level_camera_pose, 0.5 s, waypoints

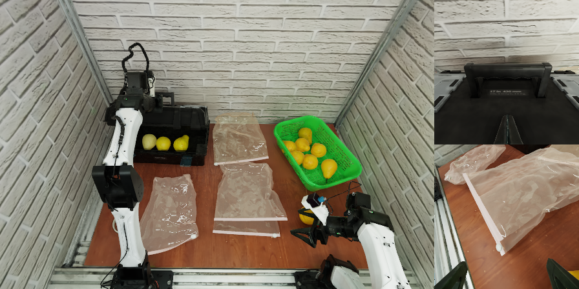R 280 756 279, -76 57 32, 52 23 82, 90. L -244 611 707, 4 64 77, 100 0 -5, 0. Camera 895, 1 78 63, 100 -1 0
R570689320424557532552523582090 L439653427504564577600500495000

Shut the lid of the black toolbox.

R575691323443571542580538546091 L439653423505566575600500494000
